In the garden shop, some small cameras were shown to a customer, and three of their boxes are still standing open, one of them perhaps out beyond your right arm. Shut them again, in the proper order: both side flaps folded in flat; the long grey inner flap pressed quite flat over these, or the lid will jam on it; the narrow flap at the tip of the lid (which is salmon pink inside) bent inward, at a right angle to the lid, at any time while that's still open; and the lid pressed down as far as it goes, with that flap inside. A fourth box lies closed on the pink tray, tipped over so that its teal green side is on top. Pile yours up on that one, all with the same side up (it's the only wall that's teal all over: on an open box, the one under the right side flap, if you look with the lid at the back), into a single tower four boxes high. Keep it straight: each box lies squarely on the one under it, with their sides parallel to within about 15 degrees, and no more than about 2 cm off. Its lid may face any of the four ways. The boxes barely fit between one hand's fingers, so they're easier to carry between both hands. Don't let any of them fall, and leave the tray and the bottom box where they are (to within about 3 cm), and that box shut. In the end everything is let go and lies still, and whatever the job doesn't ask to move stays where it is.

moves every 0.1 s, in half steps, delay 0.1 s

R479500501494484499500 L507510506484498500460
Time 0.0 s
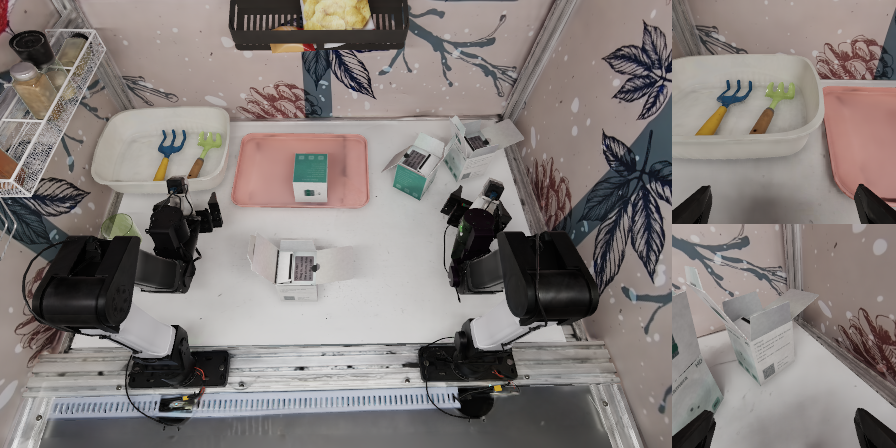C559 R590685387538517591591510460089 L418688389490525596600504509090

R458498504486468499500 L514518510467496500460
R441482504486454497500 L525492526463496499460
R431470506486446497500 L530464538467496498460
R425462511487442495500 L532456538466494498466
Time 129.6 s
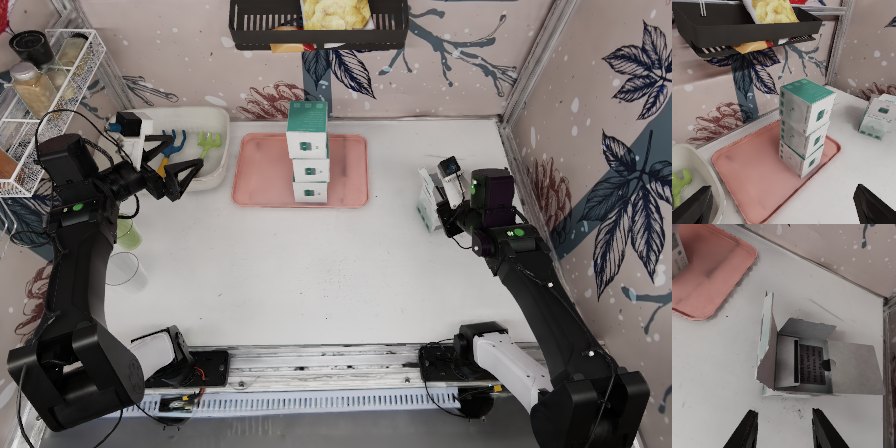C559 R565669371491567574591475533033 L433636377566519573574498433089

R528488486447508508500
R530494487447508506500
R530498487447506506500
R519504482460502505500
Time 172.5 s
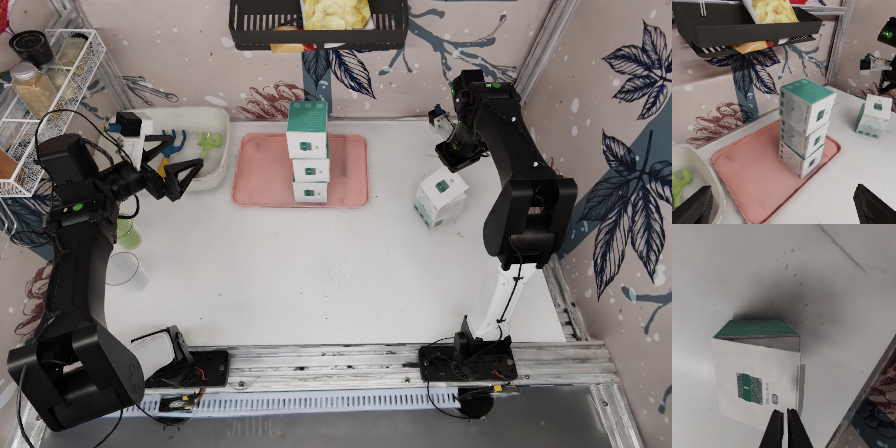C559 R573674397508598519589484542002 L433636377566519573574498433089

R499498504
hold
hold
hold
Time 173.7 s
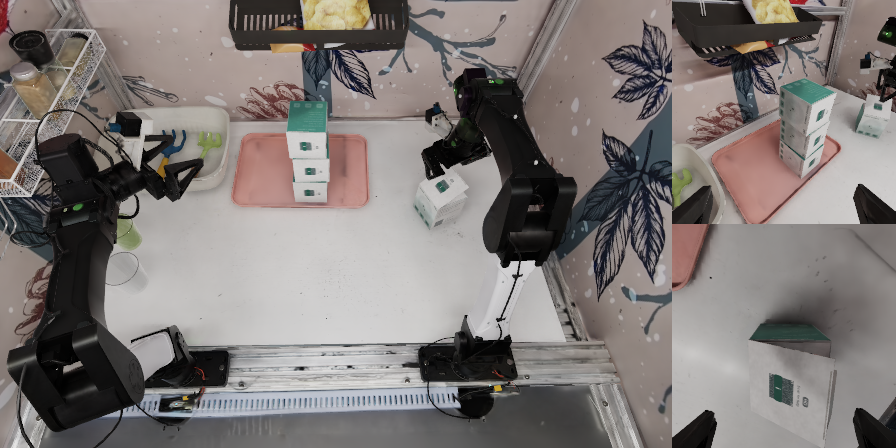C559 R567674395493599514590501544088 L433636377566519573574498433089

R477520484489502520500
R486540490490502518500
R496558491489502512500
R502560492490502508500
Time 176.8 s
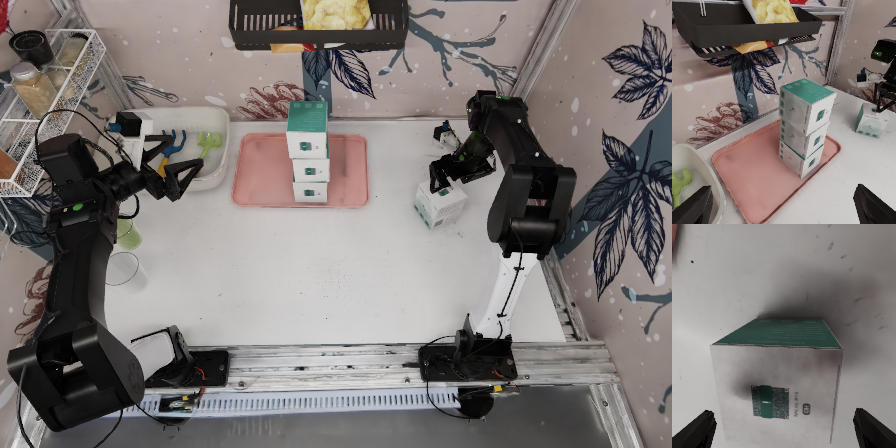C559 R572688394483598505590514541088 L433636377566519573574498433089

R492514500
R492514500
R493508502
R494500507
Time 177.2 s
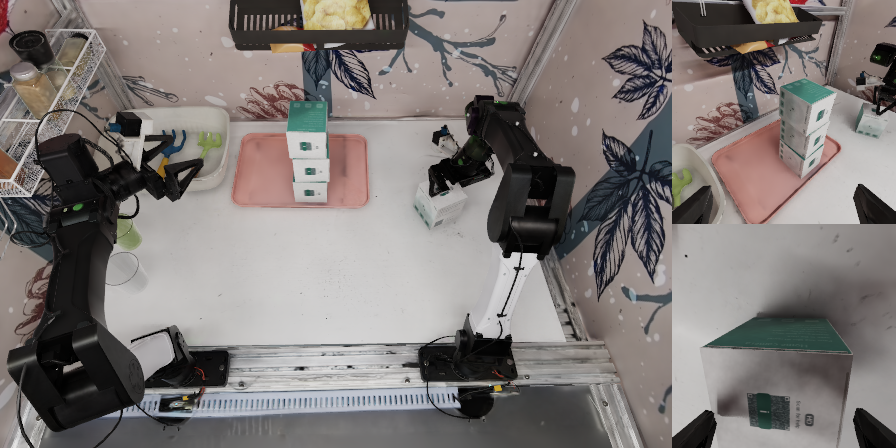C559 R572692393483598503590515541088 L433636377566519573574498433089

R494494507
R495494505
R495494505
R495494503
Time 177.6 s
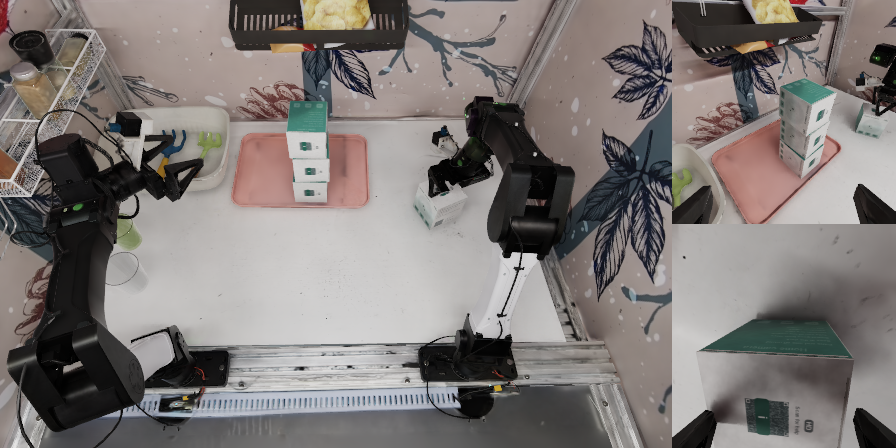C559 R572692394482598504590514541088 L433636377566519573574498433089

R495494503
R496494501
R496494501
R496494501
R498494500
R498494500
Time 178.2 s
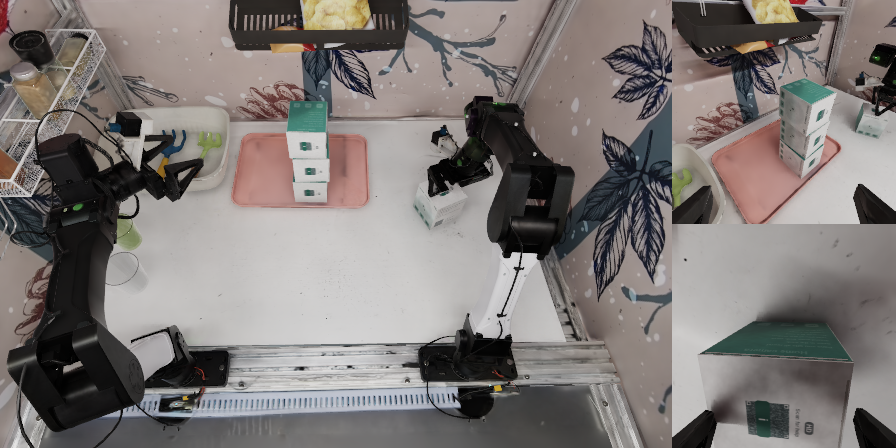C559 R572692394482598505590514541088 L433636377566519573574498433089

R500494500
R500494500
R500494500
R500494500
R500494500
R500494500
R500494500
R500494500
R500496500
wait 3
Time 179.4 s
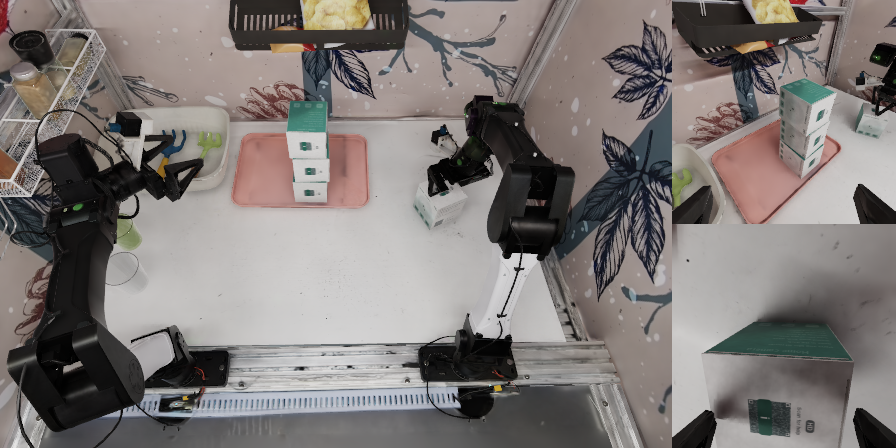C559 R572691394482598505590514542088 L433636377566519573574498433089

hold
R496498499
R493498496
R489500495
R487500493
R490510491
R490518489
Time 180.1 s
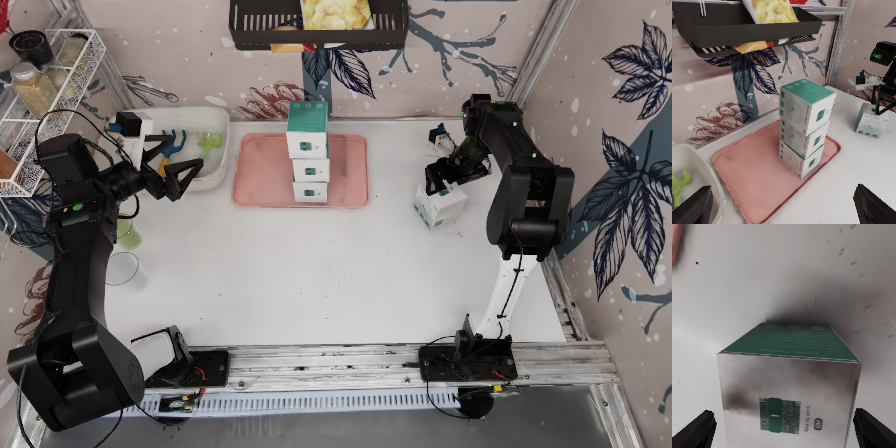C559 R570690394482598506589513543088 L433636377566519573574498433089

R492522490
R490526491
R488528491
R488528491
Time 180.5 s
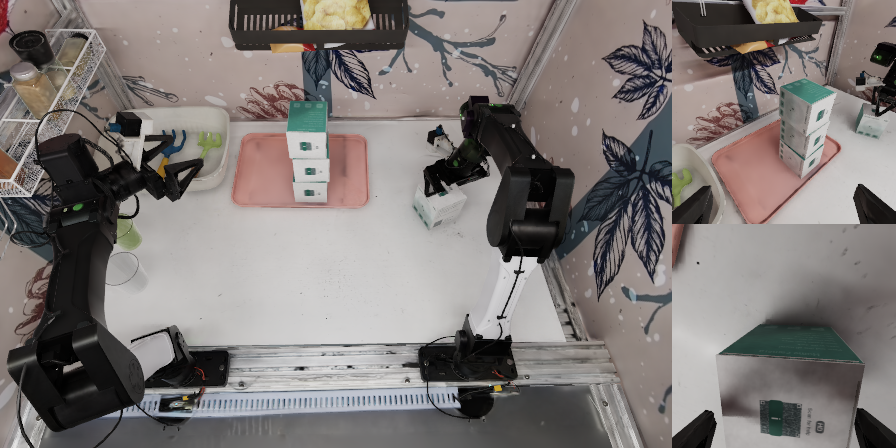C559 R569691394482598507589513543088 L433636377566519573574498433089

R490528491497502497500
R494528492500502492500
R496532493503502488500
R497526495500504490500
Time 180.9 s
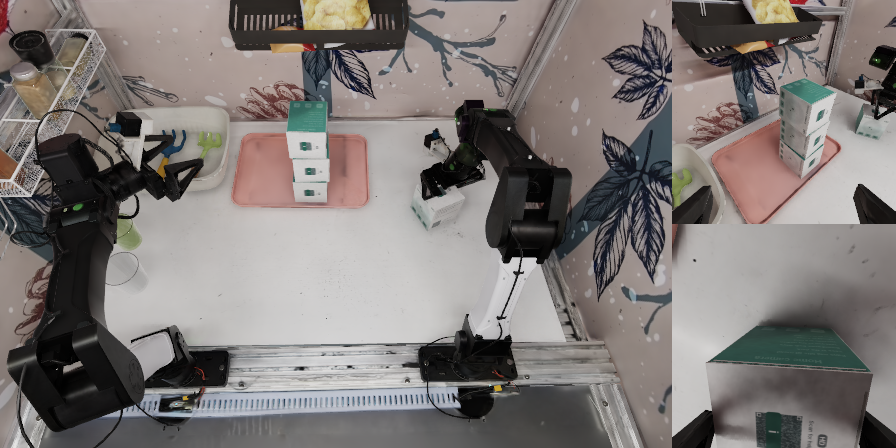C559 R568694393484598507589511544088 L433636377566519573574498433089

R500528498503504488500
R502530499503504486500
R503534497504504482500
R502526499503504486500
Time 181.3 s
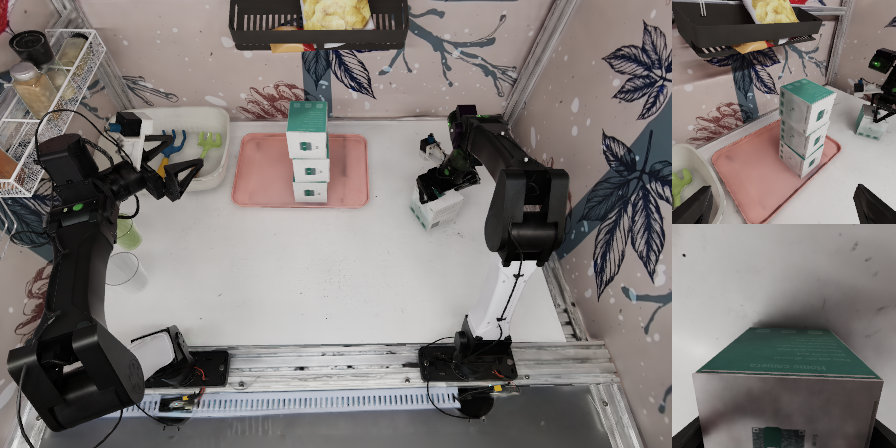C559 R567696393490599510590505544088 L433636377566519573574498433089

R504520499502504492500
R504516499499506496500
R504514499499506496500
R504512499
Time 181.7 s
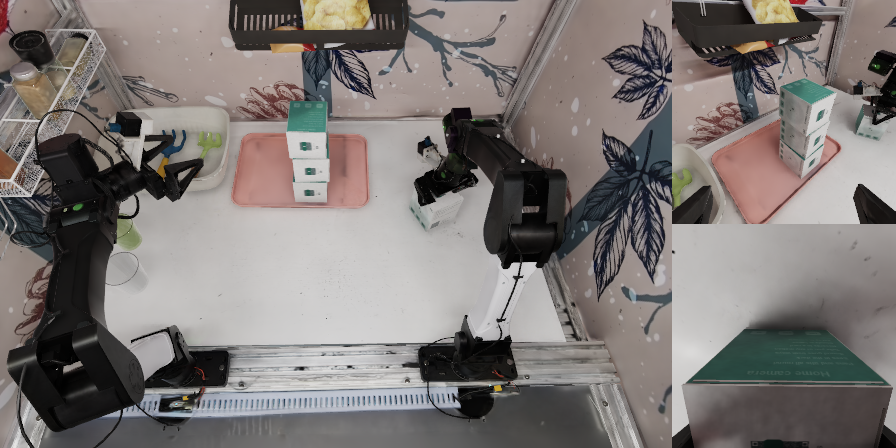C559 R567697393493599511590502544088 L433636377566519573574498433089

R504512499
R504512499
R504510499
R504506501
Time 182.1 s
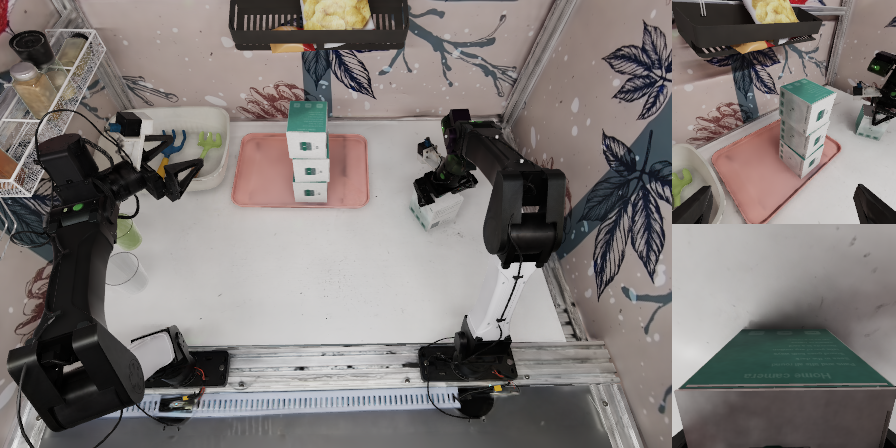C559 R567698392494599511590501543088 L433636377566519573574498433089

R502504500
hold
hold
hold
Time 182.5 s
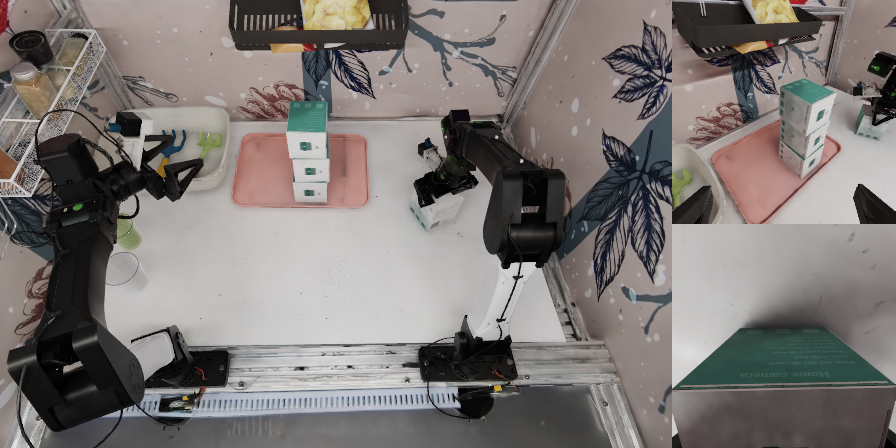C559 R568698392495599511591500542088 L433636377566519573574498433089

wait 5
R500502500500498500486
R500502500500498500486
R500502500500498500490
R500502500500500502493
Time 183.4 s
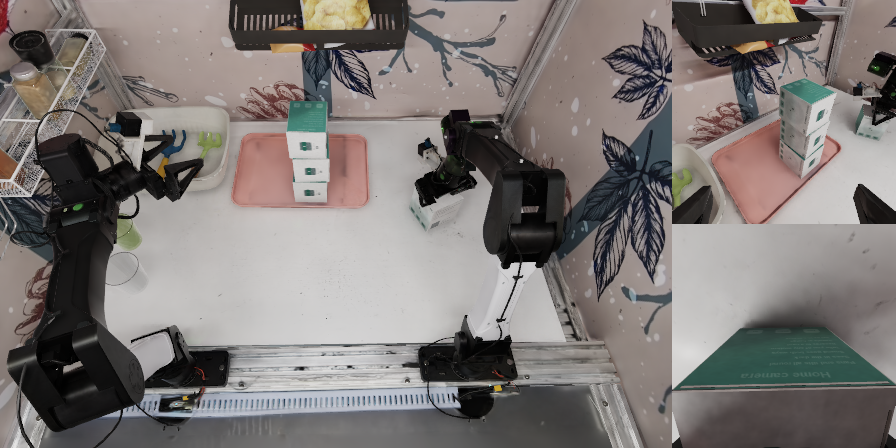C559 R568698392495599511591500542081 L433636377566519573574498433089

R500502500500500502493
R500502500500500502494
R500474492496500501504
R499444485494502501500
R486402497509506504500
R474368512527510507500
R459344517545514509500
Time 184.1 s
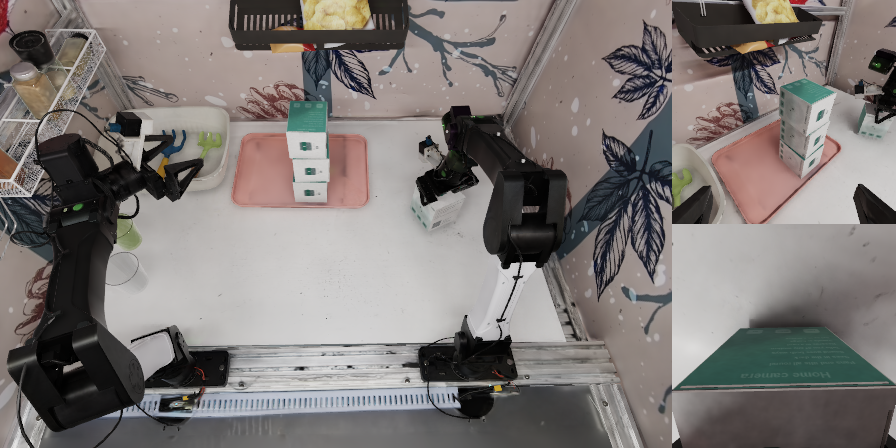C559 R567694391495599509591501541081 L433636377566519573574498433089

R451324515557516512500
R463358516547514511500
R468360515549516512500
R464360520551518510500
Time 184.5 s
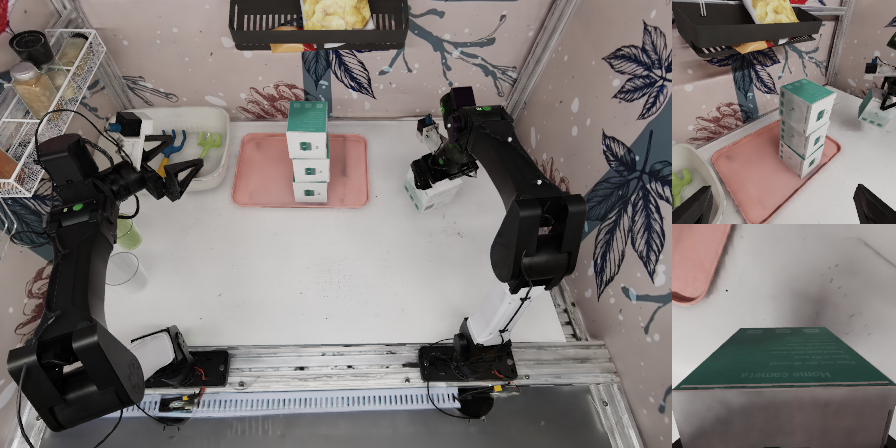C559 R560676391492596527593497538081 L433636377566519573574498433089

R456340520561520511500
R466358523553516511500
R471344526559518512500
R472336530563520513500
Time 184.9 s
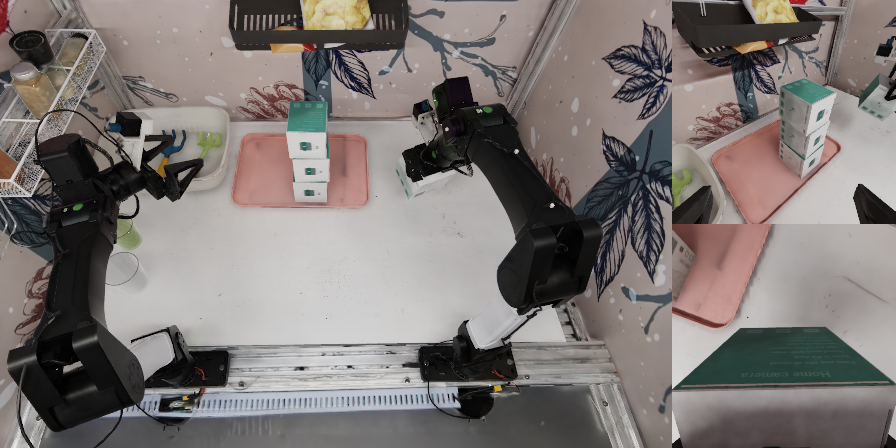C559 R553663390490590542594494533081 L433636377566519573574498433089

R481360528555518509500
R469338526563518513500
R471318528569520514500
R479340528560518514500
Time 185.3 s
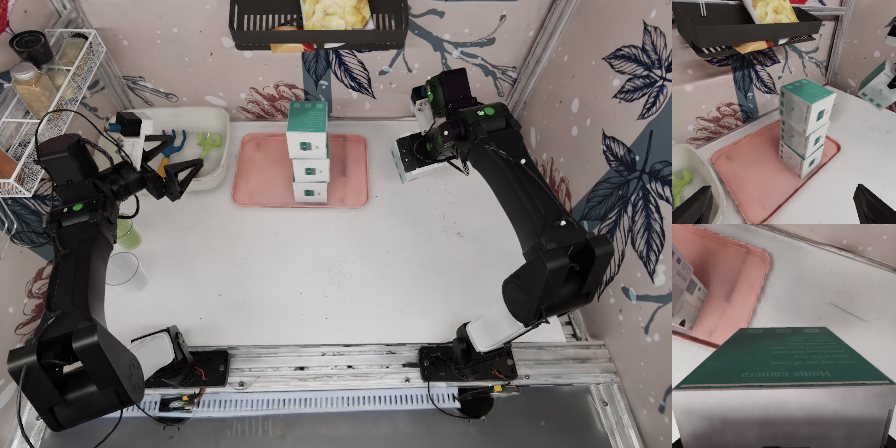C559 R548652391492583556596490528081 L433636377566519573574498433089

R476322525568520516500
R492354523556518515500
R480336522564520517500
R487354521555518517500
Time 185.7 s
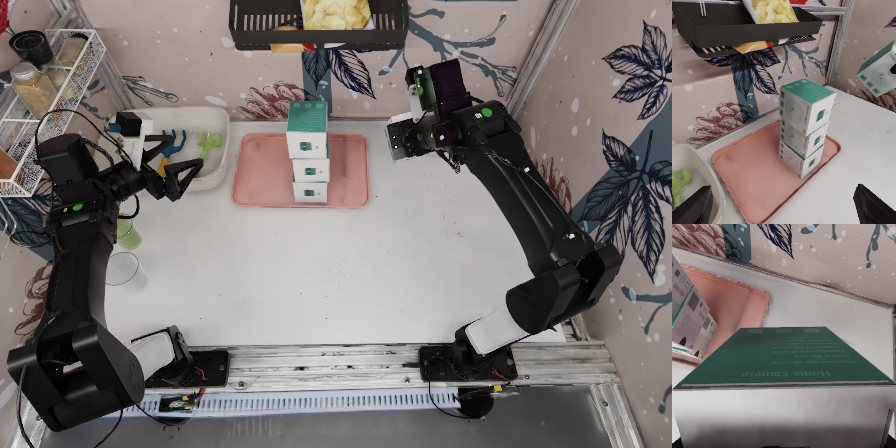C559 R543640392493573568597487523081 L433636377566519573574498433089

R474328521565520520500
R487346520557518520500
R468334521566520524500
R449330523574522528500
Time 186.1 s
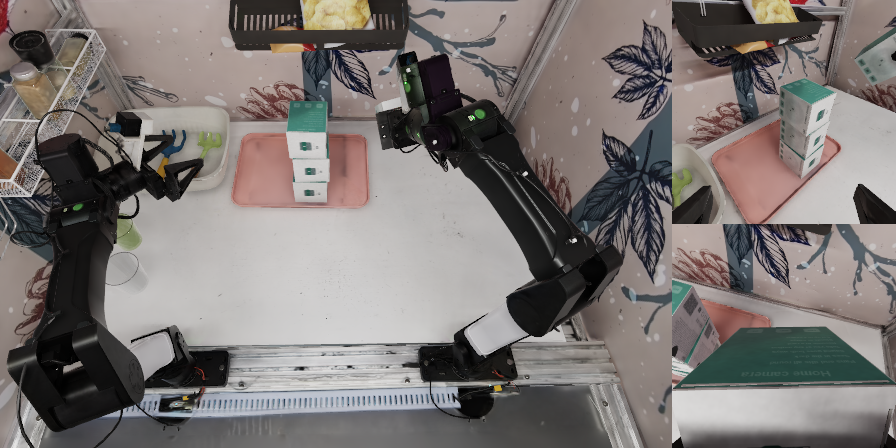C559 R537631393494563578597485519081 L433636377566519573574498433089

R458348519566520526500
R454356520565520530500
R455372524563522529500
R446378526564524532500
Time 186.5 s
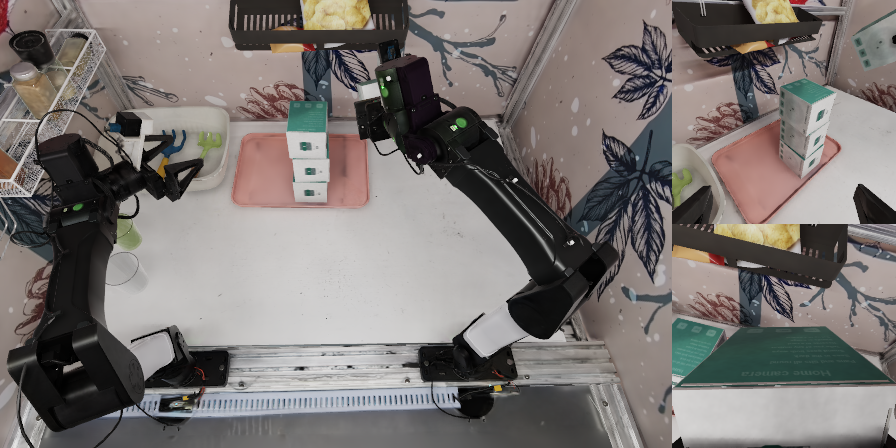C559 R526621394494546588598485515081 L433636377566519573574498433089

R456398520553518529500
R457410518549518528500
R455412516551518529500
R441412515555518530500
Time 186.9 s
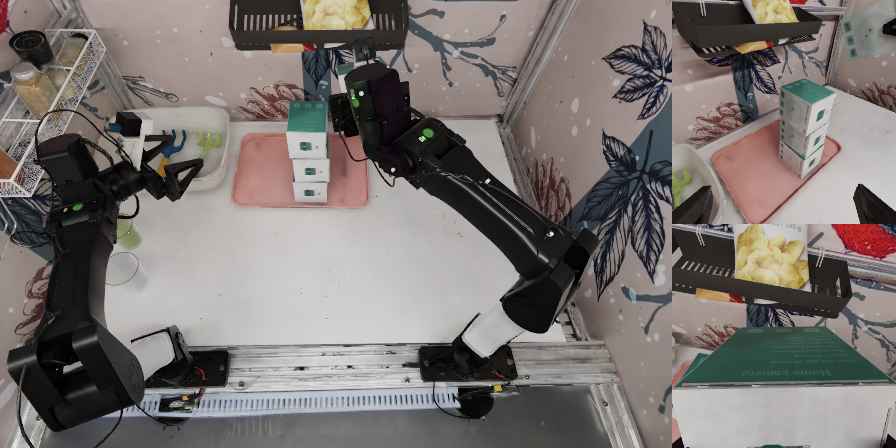C559 R516617396495532595599487510081 L433636377566519573574498433089

R452416511549514528500
R454420514548514530500
R456420514550516532500
R469418509546516532500
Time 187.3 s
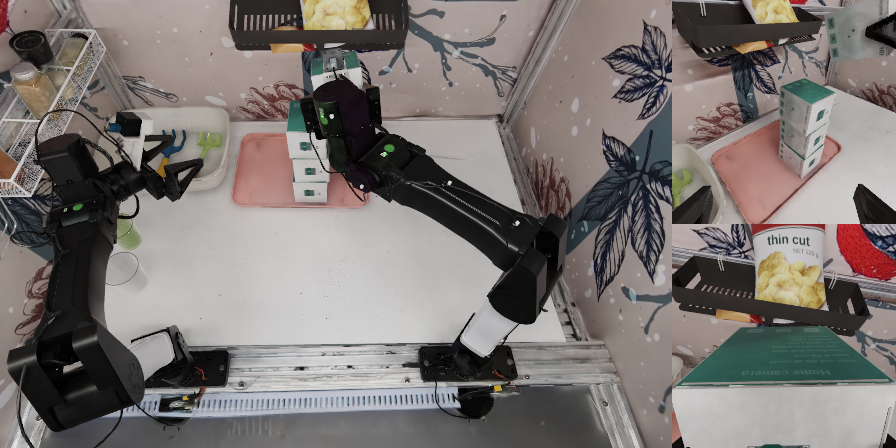C559 R504617398495518598599487507081 L433636377566519573574498433089

R460428511546512532500
R460432513546512532500
R456442522548512532500
R451456525544510529500
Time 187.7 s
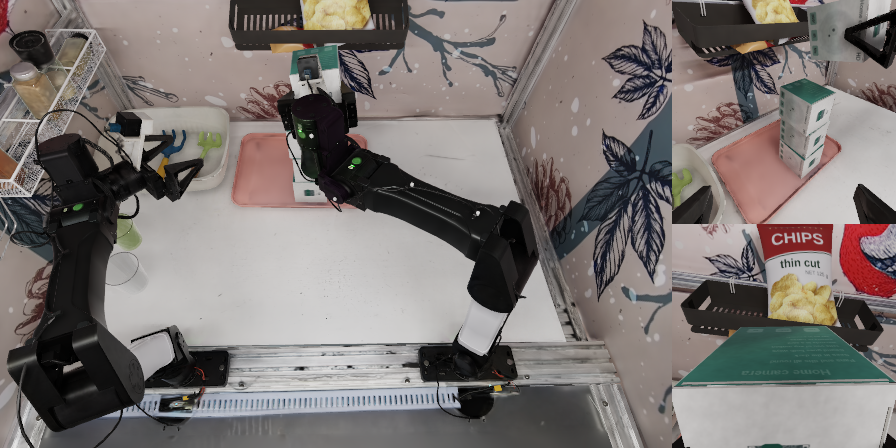C559 R493619401497505600599489503081 L433636377566519573574498433089

R472450514536506529500
R492446527532506528500
R505438540529504532500
R508434543527504531500
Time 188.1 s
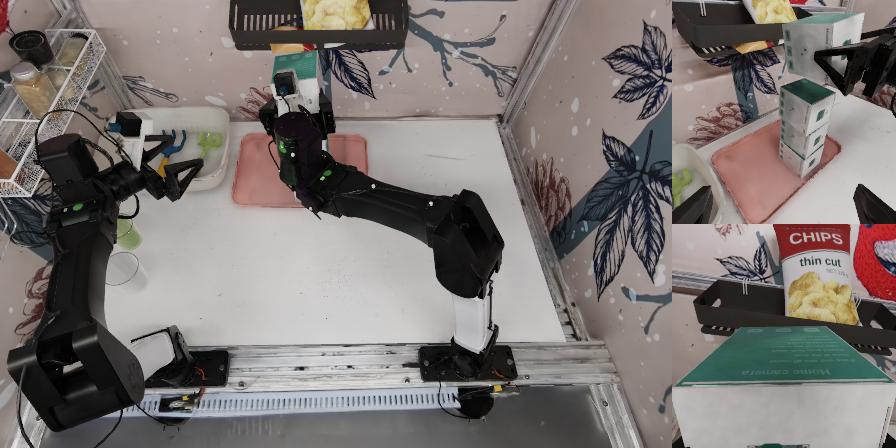C559 R485626406498497600599488502081 L433636377566519573574498433089

R516452537522504528500
R519460523521504526500
R517452508521502526500
R514454501519500525500
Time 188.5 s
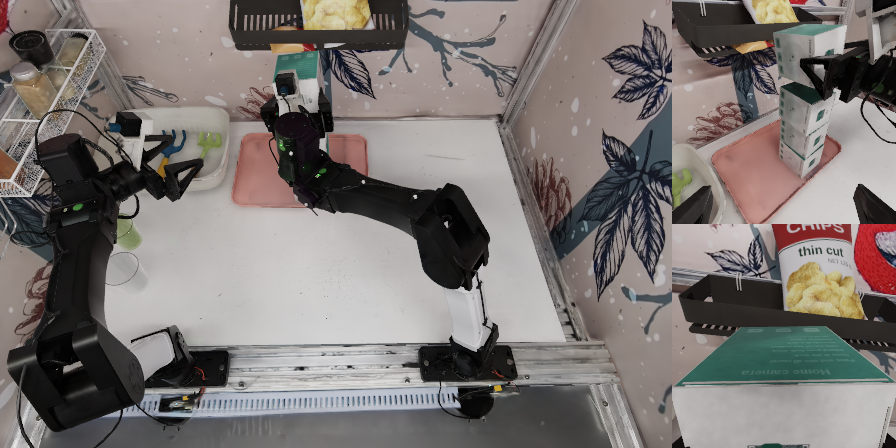C559 R485630412501495600599489499081 L433636377566519573574498433089

R512462501517500523500
R512466501516500520500
R512468501516500520500
R512466501516500520500
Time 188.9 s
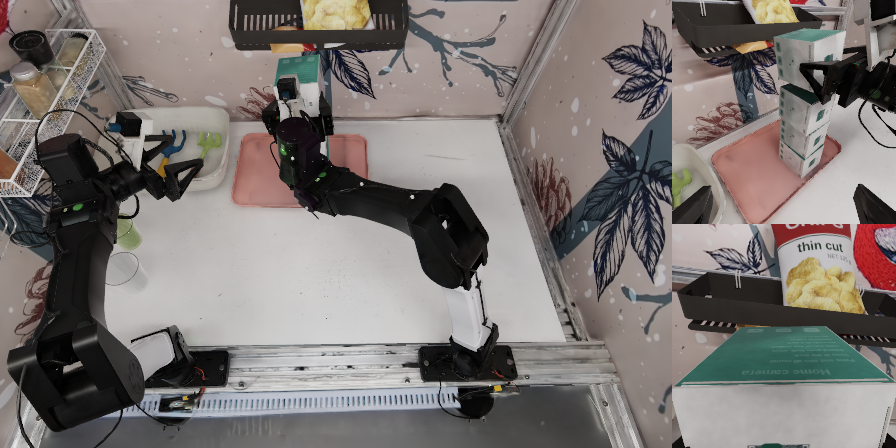C559 R485633412501495600599490499081 L433636377566519573574498433089

R512466501517500523500
R512458503517500523500
R512456503517500523500
R512456503517500523500
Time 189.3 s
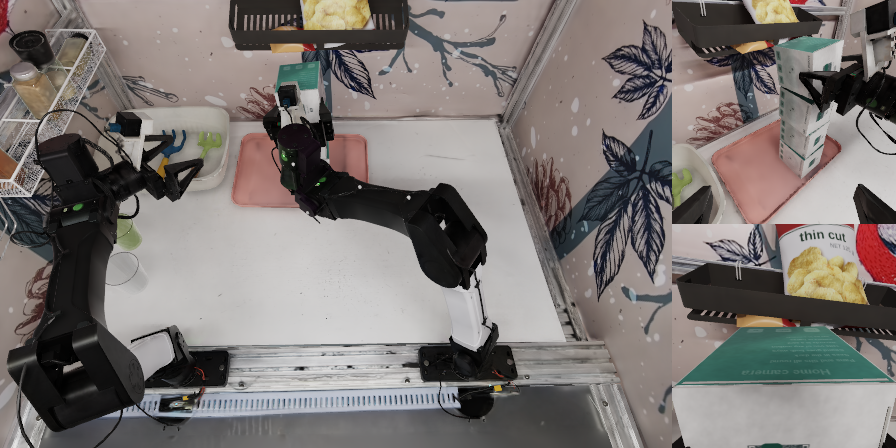C559 R485636412501495600599489499081 L433636377566519573574498433089

R512454501517500523500
R512460503517500523500
R512462503518500521500
R512460503516500520500
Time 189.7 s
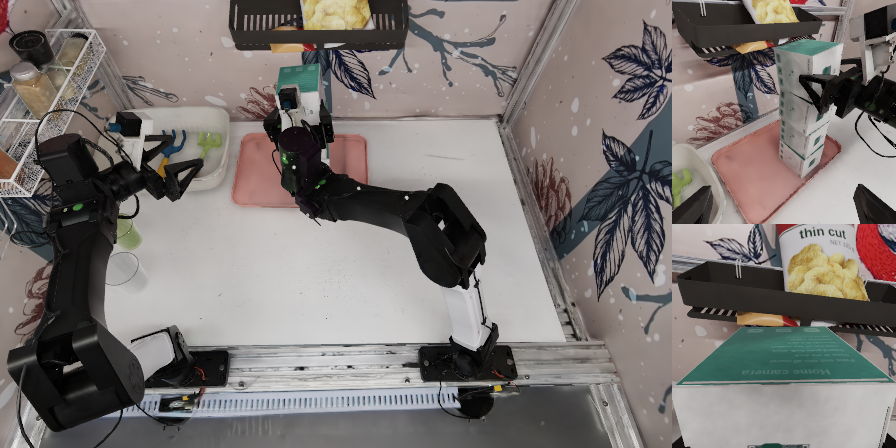C559 R485638412501495600599490499081 L433636377566519573574498433089

R512460503514500520500
R512458503514500518500
R512458503514500518500
R512458503514500518500
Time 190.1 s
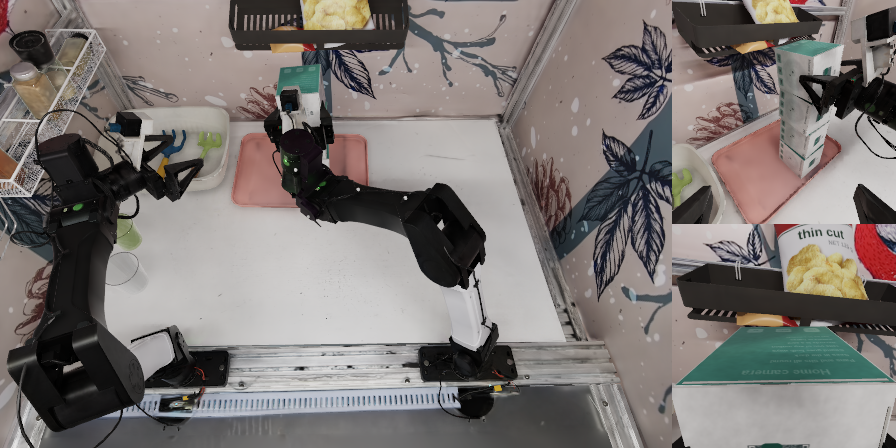C559 R485638412500494600600491499081 L433636377566519573574498433089

R511458505512502517500
R510458502512502517500
R506462501511500515500
R502466499509500513500
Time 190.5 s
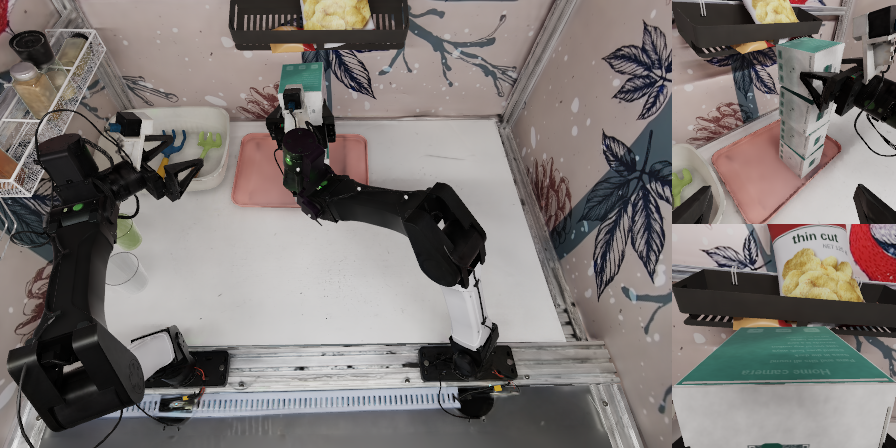C559 R486637413501492600600494498081 L433636377566519573574498433089

R500472498506500510500
R500478500504500507500
R500484500
R500494500
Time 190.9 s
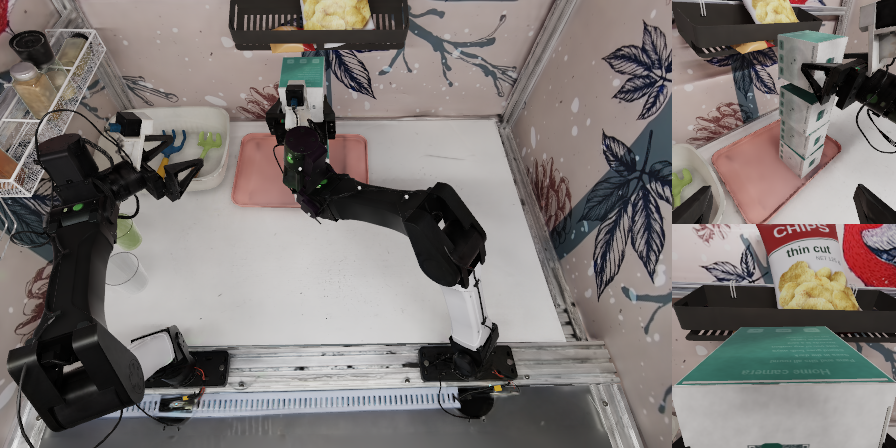C559 R486633413502488599600499498081 L433636377566519573574498433089

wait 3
R500508500
R500514498
R500520498
R500526498
R500530498
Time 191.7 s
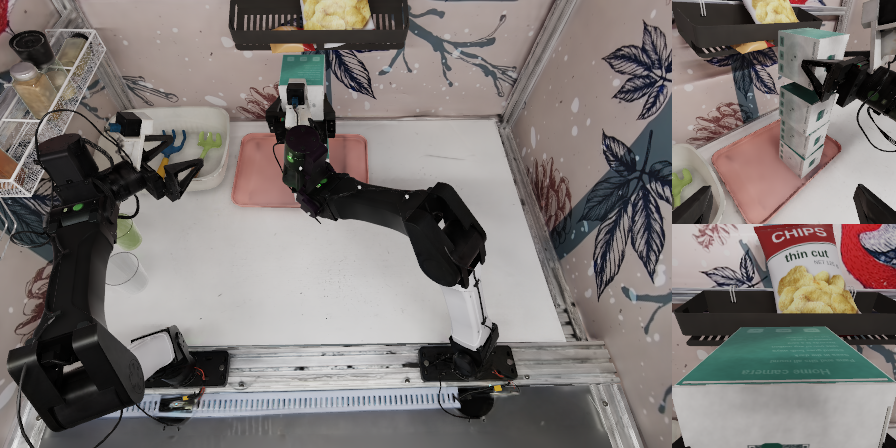C559 R487632412502487599600500498081 L433636377566519573574498433089

R500538498
R499544498
R499546498
R499546498
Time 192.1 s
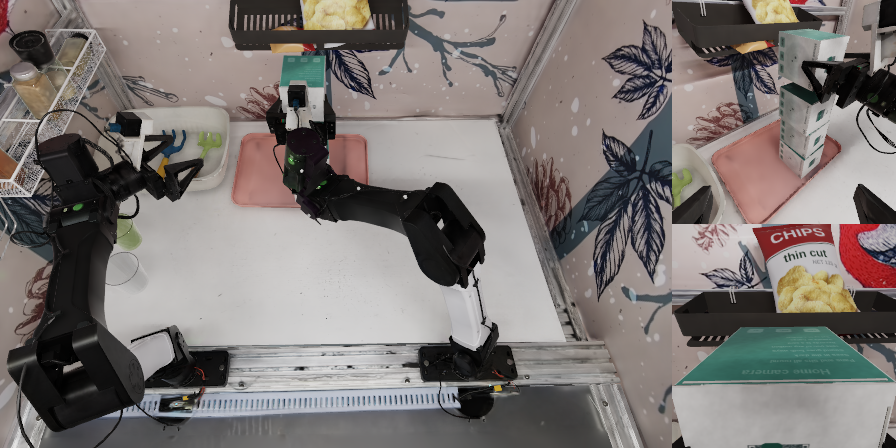C559 R487633412502486599600501498081 L433636377566519573574498433089

R500544498
R500542498
R500542498
R500544498
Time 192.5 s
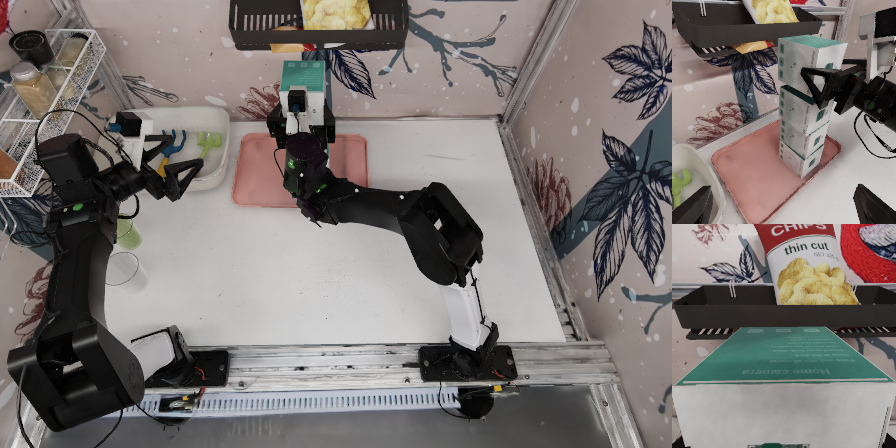C559 R486636412502487599600501498081 L433636377566519573574498433089

R501542496
R501544496
R502544499
R502542499
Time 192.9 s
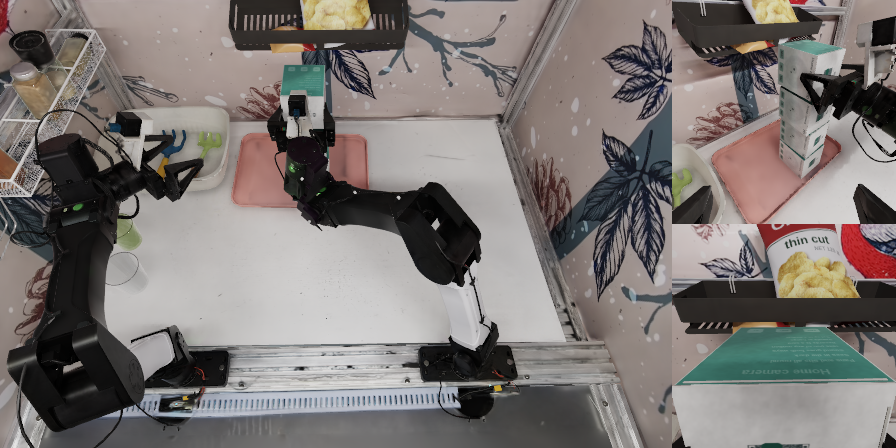C559 R486638412502487599600501498081 L433636377566519573574498433089

R500544498497500495500
R503544497497500495500
R503542497495500495500
R502542499496500493500
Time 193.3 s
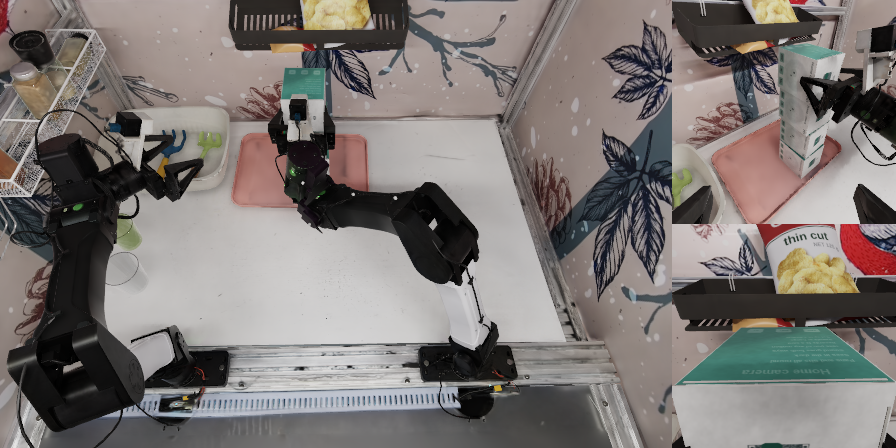C559 R486640412502486599600502498081 L433636377566519573574498433089

R500542500494500492500
R500540500494500492500
R500540500492500490500
R500540500492500490500
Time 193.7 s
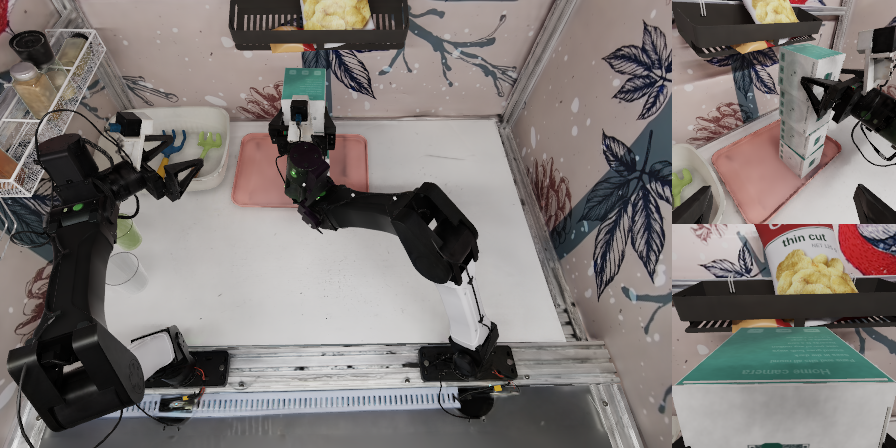C559 R487640412502485599600503498081 L433636377566519573574498433089

R500540500492500490500
R500540500492500490500
R498538501492500490500
R496536501490500489500
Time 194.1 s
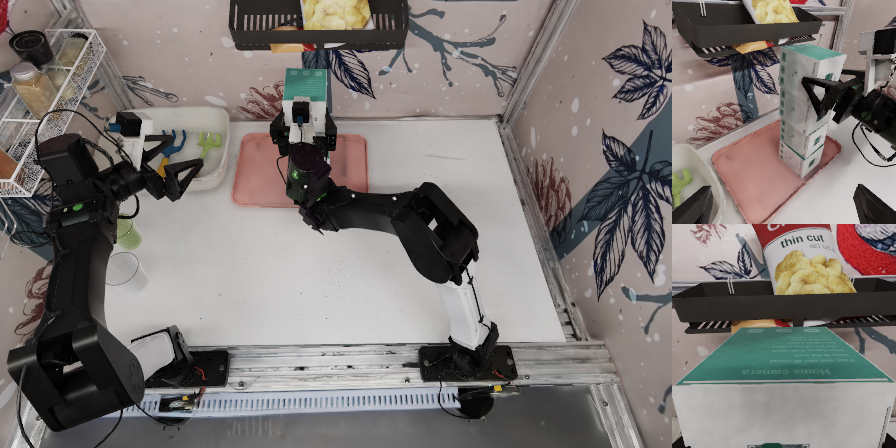C559 R487640412502484599600504499081 L433636377566519573574498433089

R500500500500500500500
hold
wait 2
R498500500499500498514
R498500501495500495508
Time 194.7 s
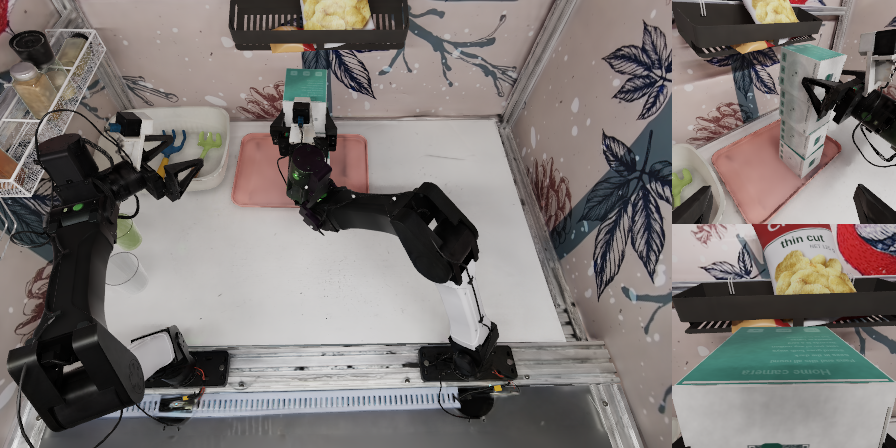C559 R487641412502484599600504499082 L433636377566519573574498433089

R498498501495500495506
R500494502
R500486492
R500480484
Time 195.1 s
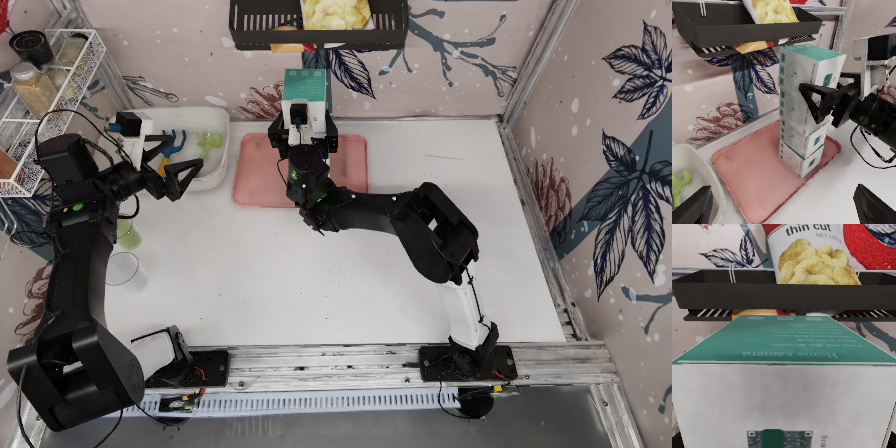C559 R487643412501487599600500499088 L433636377566519573574498433089

R503478480505500505500
R502474476504502507500
R501466471506500508500
R501456469508500510500
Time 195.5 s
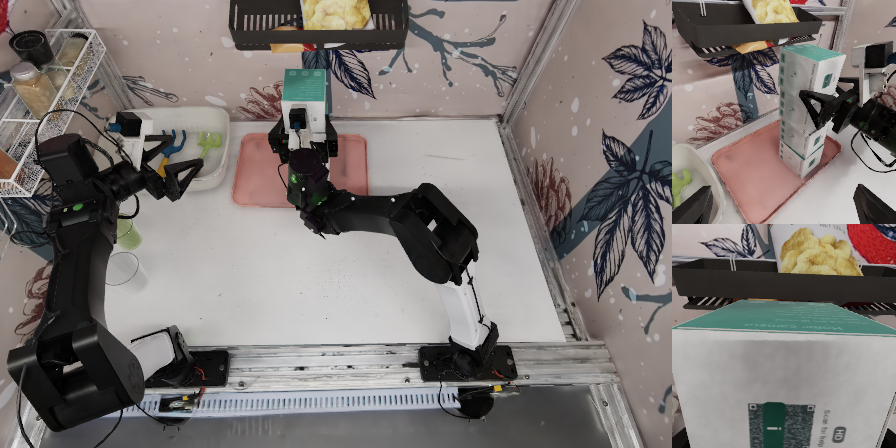C559 R487646411501489599600498499088 L433636377566519573574498433089

R505456472508500510500
R506452477508500510500
R505450481510500511500
R506448485510500511500
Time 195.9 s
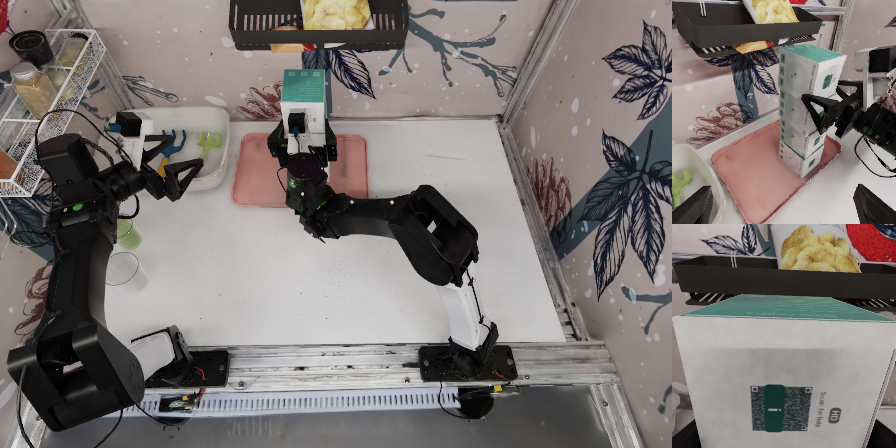C559 R486647409501490599600497499088 L433636377566519573574498433089

R506448485510500511500
R506448485510500511500
R506448485510500511500
R505452487508500508500
R506462491506500508500
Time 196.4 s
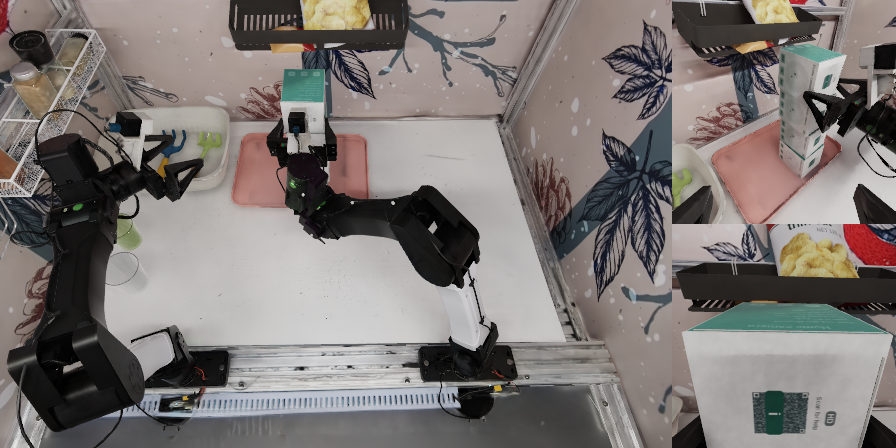C559 R486644408501488599600500499088 L433636377566519573574498433089

R503480497
R502494500
hold
hold
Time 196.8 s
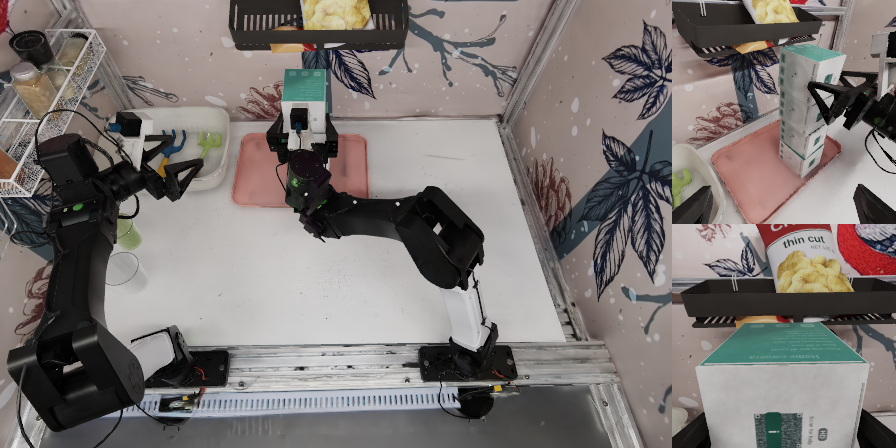C559 R487641407501486599600502499088 L433636377566519573574498433089

R503500478500504500500
R507496454502506500500
R506496432
R505494427500502500500
R507494446
